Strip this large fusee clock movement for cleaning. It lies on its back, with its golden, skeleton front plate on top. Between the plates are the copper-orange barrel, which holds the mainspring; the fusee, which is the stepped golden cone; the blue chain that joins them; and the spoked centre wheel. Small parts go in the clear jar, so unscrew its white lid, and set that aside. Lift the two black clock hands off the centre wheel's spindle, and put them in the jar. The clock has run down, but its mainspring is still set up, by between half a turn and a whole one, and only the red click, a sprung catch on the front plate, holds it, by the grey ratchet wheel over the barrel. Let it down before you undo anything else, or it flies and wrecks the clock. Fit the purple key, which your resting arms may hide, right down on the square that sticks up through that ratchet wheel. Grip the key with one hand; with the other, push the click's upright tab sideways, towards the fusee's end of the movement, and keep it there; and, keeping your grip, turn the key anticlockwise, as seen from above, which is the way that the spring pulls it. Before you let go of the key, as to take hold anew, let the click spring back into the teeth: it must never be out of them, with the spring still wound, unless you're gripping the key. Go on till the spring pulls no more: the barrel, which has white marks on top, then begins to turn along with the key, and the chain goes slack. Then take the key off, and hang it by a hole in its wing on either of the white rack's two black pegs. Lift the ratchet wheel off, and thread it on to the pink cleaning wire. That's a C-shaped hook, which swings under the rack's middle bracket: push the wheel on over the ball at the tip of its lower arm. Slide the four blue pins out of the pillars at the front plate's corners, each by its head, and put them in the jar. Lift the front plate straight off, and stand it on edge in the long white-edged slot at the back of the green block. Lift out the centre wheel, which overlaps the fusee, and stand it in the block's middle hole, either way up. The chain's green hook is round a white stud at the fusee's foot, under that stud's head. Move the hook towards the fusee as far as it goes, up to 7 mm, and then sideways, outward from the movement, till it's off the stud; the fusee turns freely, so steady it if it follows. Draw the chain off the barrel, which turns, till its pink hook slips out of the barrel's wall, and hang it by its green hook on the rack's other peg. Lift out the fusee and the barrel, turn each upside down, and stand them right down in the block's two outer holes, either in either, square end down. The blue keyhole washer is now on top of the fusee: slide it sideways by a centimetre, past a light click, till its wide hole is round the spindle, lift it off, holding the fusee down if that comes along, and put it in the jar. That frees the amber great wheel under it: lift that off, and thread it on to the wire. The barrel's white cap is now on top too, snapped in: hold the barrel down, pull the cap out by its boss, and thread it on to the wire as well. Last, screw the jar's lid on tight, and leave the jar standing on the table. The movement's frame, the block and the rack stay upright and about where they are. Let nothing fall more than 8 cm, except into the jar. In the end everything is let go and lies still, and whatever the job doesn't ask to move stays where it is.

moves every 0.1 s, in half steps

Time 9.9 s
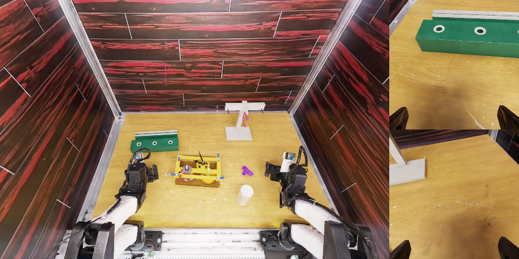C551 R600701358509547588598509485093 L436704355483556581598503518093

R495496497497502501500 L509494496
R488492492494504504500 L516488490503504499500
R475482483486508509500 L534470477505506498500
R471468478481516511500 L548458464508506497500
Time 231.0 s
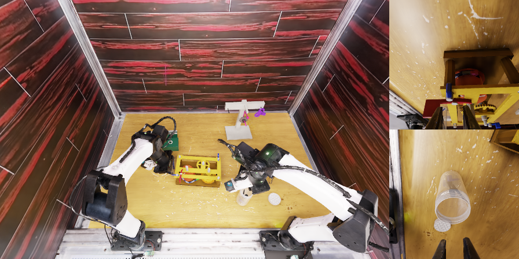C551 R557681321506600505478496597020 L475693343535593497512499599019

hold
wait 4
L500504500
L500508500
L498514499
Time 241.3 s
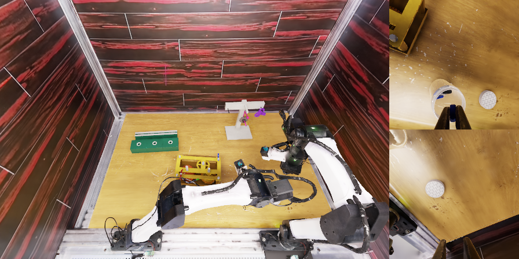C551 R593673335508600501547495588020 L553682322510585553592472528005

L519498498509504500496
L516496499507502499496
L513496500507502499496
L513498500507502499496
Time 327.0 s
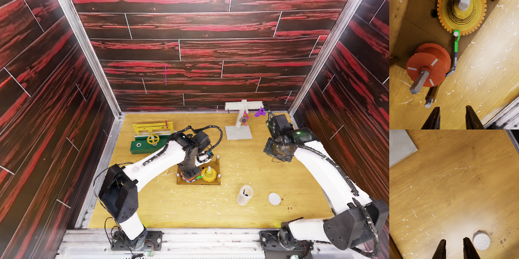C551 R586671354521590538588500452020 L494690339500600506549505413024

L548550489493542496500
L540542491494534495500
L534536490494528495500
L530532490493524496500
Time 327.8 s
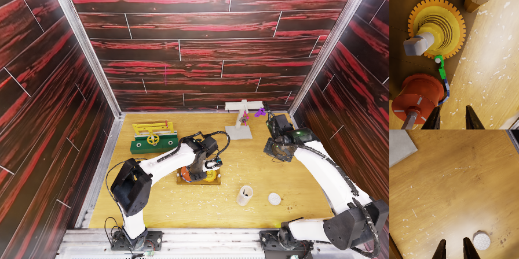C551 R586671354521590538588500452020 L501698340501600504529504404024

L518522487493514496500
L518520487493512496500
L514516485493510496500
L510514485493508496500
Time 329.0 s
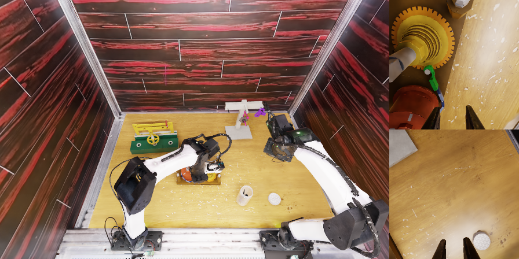C551 R586671354521590538588500452020 L504701338503600501523500403024

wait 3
L497500505500496500500
L497502510500492500500
L499504520500480500500
L501506530500470500500
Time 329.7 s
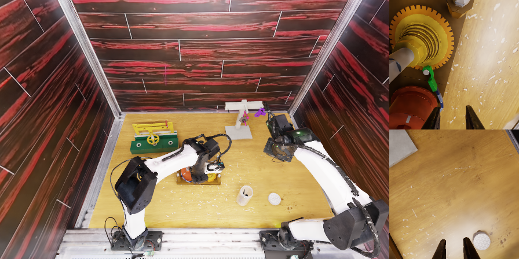C551 R586671354521590538588500452020 L504702338502600499525499403024

L504508536501460498500
L505504547504454497500
L506502546505458496500
L506502541507464495500
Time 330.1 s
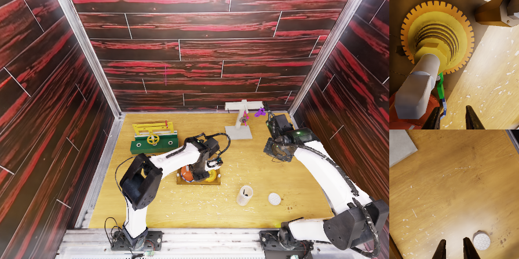C551 R586671354521590538588500452020 L504705342501600499541498409024

L505508530506474496500
L505510525506482496500
L502516521504488497500
L498520517503490499500
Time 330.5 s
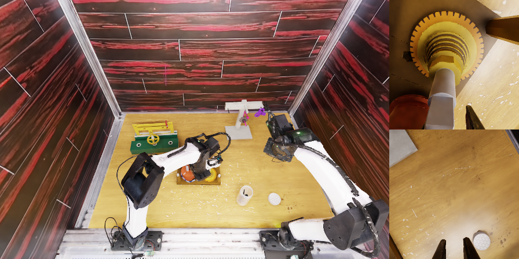C551 R586671354521590538588500452020 L505707343503600500546499411024

L495520513503492499500
L494520512503492499500
L495518513503492499500
L496512516503492499500
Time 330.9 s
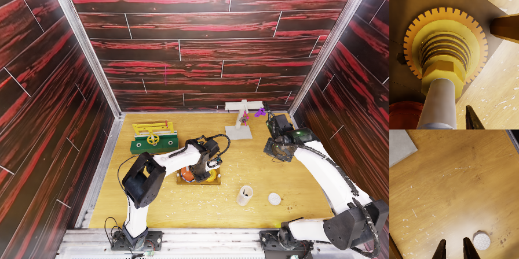C551 R586671354521590538588500452020 L505710343503600500546499411024

L497510514503492499500
L495508513503492499500
L494506512502492501500
L494504512502492501500
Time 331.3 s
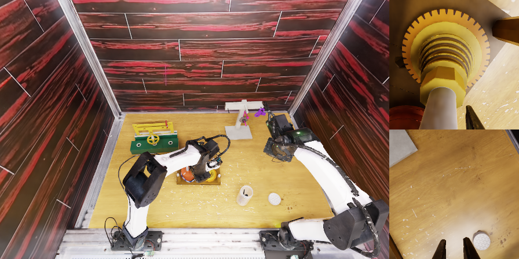C551 R586671354521590538588500452020 L505711343503600500546499411024

L494502512502492501500
L494500512503492499500
L494500512503492499500
L495500511502494501500
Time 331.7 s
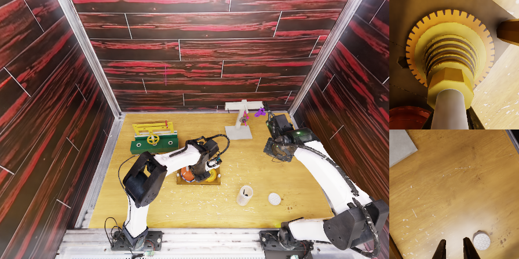C551 R586671354521590538588500452020 L505711344503600501548499412024

L496500507
L495500504
L495500504
L496500503
L498500504
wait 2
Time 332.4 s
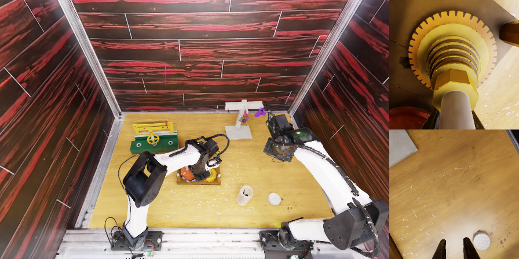C551 R586671354521590538588500452020 L505711344504600501549499413024

L500498504
L500498504
L498498504
L499498502
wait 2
L499498502502500501476
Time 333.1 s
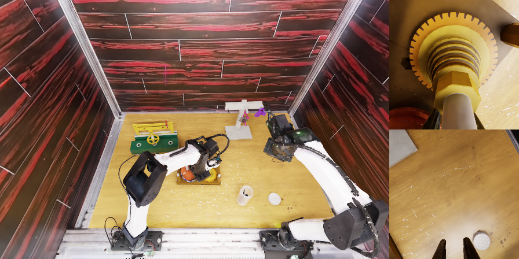C551 R586671354521590538588500452020 L505711345503600501549499413016

L499498502502500501476
L503498499501500498492
L505498496
L505498496
L505498496
L505498494
L507498495
L506498496
L507498499
L509498500
L511498501
L512498504
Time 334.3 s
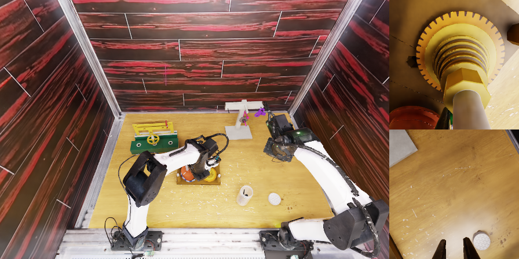C551 R586671354521590538588500452020 L504711346503600502550500413005

L512498504
L511500501
L509500500
L507502499500504500496
L507500499500506500496
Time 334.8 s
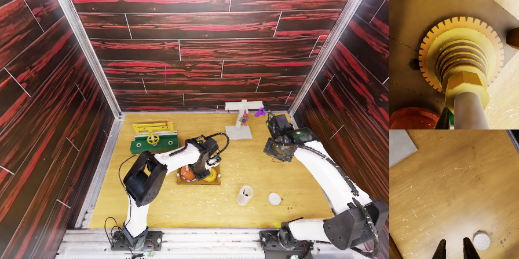C551 R586671354521590538588500452020 L505711346503600502550500413005

L506500501500514500496
L504500502500520500496
L500500500500530500496
L498500499499536502496
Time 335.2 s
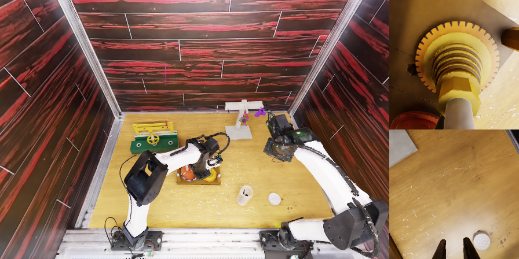C551 R586671354521590538588500452020 L506711347504600502542501409005

L498500499499542502496
L498500499497544501496
L496500498497544501496
L497500496498544499496
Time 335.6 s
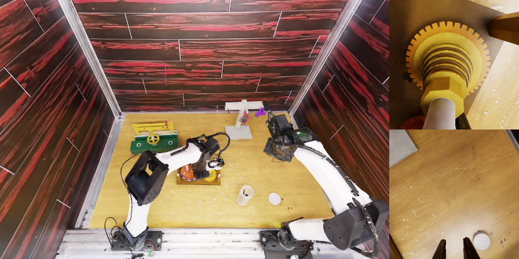C551 R586671354521590538588500452020 L506711347503600502524501403005

L499502497498542499496
L499500497498538499496
L499500497496530498496
L499500497496522498496
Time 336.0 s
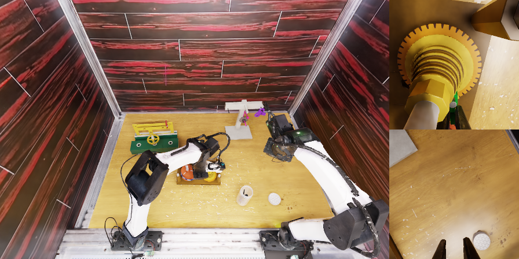C551 R586671354521590538588500452020 L506711347503600502508502400005

L500500496496514498496
L500500496496510498496
L498500495496506498496
L498500495496504498496
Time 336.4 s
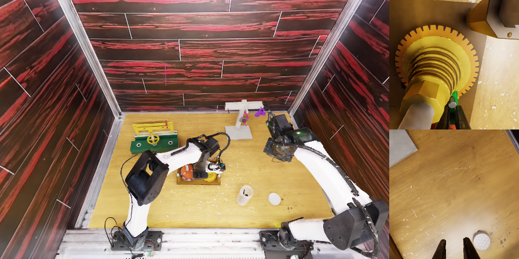C551 R586671354521590538588500452020 L506711347503600502504502400005

L500500496
L498500495
L497500496
hold
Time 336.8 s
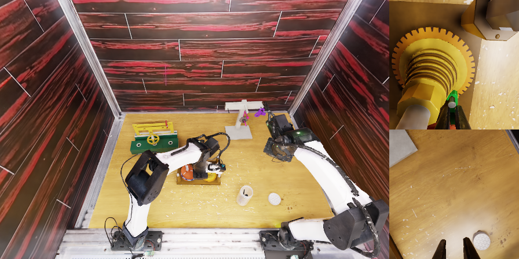C551 R586671354521590538588500452020 L507711346504600500502500400005

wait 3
L497500501500496500496
L498500499500494500496
L498500499500486500496
L499502497500480500496
L501500498500470500496
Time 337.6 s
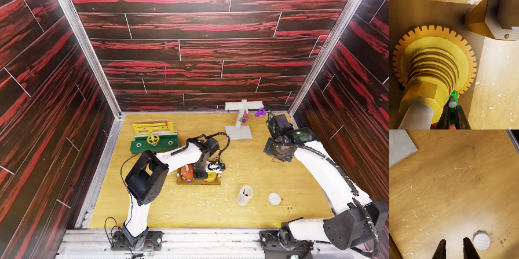C551 R586671354521590538588500452020 L506711346504600500508500400005

L501500498500464500496
L501500498500460500496
L503500499500458500496
L501500498500458500496
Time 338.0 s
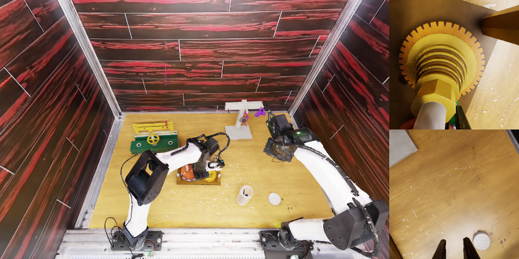C551 R586671354521590538588500452020 L506711346504600500525499403005

L503500499502456501496
L503500499502460501496
L500500500502464501496
L500500500503472499496
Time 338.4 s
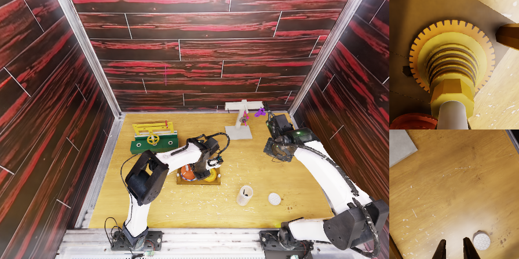C551 R586671354521590538588500452020 L506711346504600500542498409005

L500500500504478500496
L501500498504486500496
L501500498504492502496
L502500501
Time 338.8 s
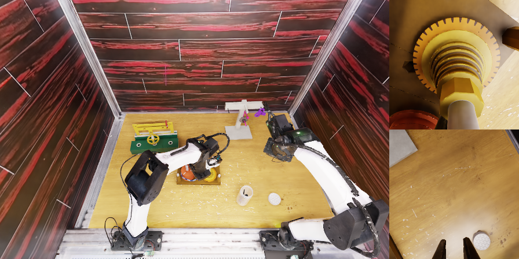C551 R586671354521590538588500452020 L505711346503600500548498412005

hold
L503498504
L503498504
L504498502
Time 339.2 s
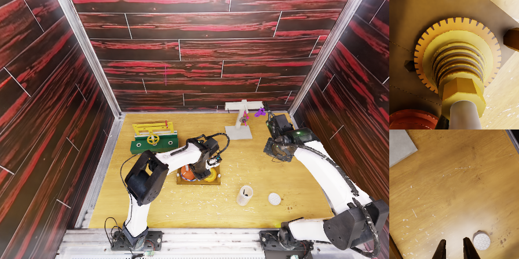C551 R586671354521590538588500452020 L505711346503600500549498413005

L504498500
L504498502
L504498502
L504498502501502498496
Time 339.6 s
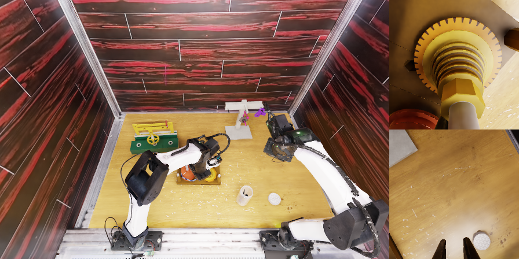C551 R586671354521590538588500452020 L505711346502600501549500413005

L504498502501506498496
L503498504501514498496
L501498503501520498496
L501498503501530498496
L501498503501536498496
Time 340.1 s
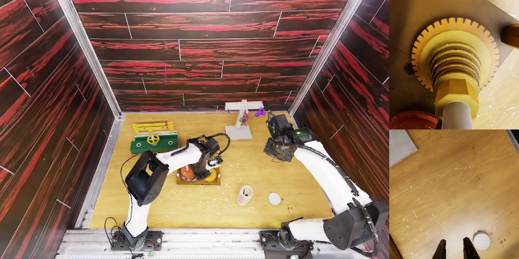C551 R586671354521590538588500452020 L505711346502600501542500409005

L501498503501540498496
L499500502498542499496
L499500502498544499496
L499498502498544499496
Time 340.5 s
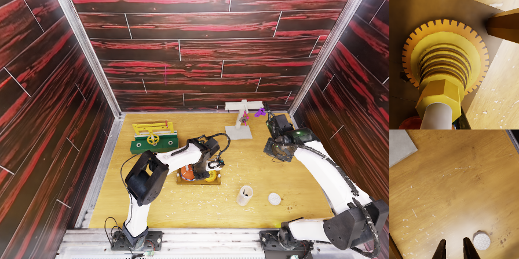C551 R586671354521590538588500452020 L506711346502600502524501403004

L501498503498540499496
L502498501498536499496
L504498502496528498496
L501498503496522498496
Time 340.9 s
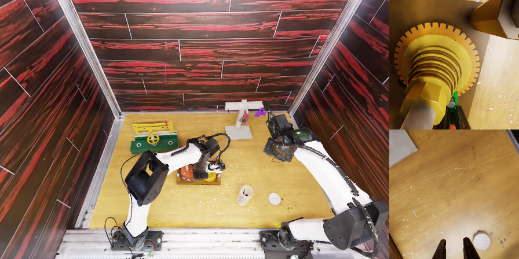C551 R586671354521590538588500452020 L506711346503600502508502400004

L501500503496514498496
L500500500496510498496
L502500501496506498496
hold
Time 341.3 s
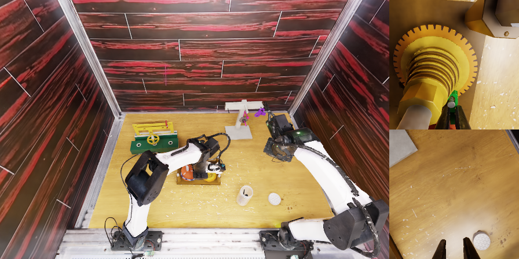C551 R586671354521590538588500452020 L506711347503600502504502400004

hold
L503500499496498498496
L501502498496496498496
L499504497496488500496
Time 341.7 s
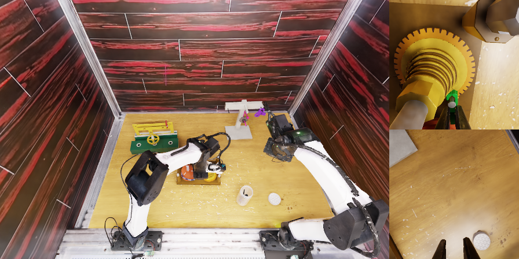C551 R586671354521590538588500452020 L507711346504600501503501400004

L499504497497480501496
L498504499497470501496
L498502499498462499496
L500502500498458499496
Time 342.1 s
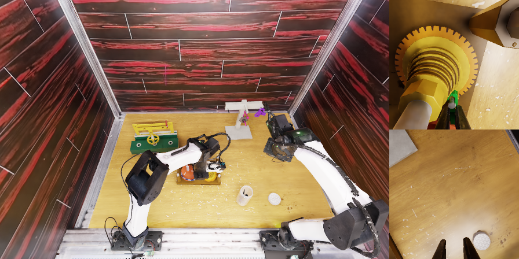C551 R586671354521590538588500452020 L507711346504600500514500401004

L500502500500454500496
L499502502500454500496
L499502502500454500496
L499502502502456501496
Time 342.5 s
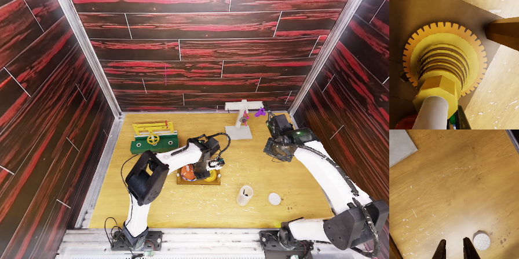C551 R586671354521590538588500452020 L506711346504600500533499406004

L501502503503460499496
L499502502503468499496
L498502504502476501496
L496502503502484501496
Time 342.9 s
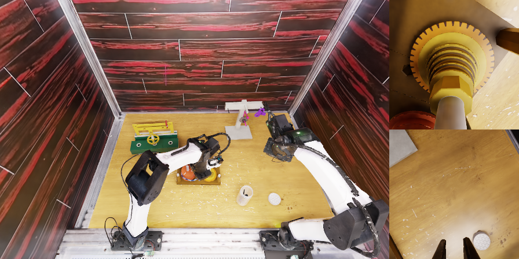C551 R586671354521590538587500452020 L506711346504600500545498411004

L496502503504488502496
L499502502504492502496
L499502502504494502496
L498502504
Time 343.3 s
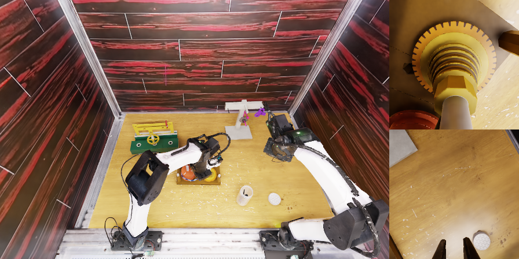C551 R586671354521590538587500452020 L506711346504600500548498413004

L500502504
L500502504
L503502504
L503502504
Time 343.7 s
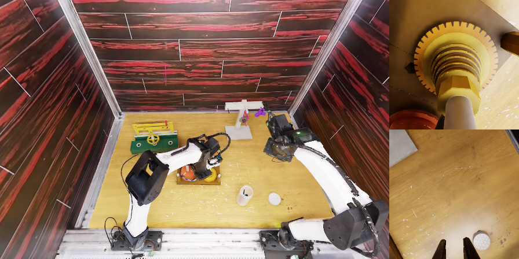C551 R586671354521590538587500452020 L506711346503600500550499413004

L503502504
L503502504502504501496
L503502504502506501496
L501502503502514501496
L500502504500520500496
L501502503500530500496
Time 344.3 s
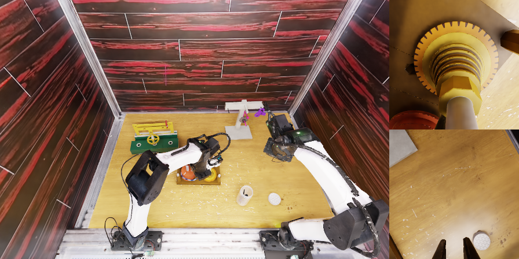C551 R586671354521590538587500452020 L506711346503600501546499411004

L501502503500536500496
L501500503500542500496
L501500503500544500496
L502500501500544500496
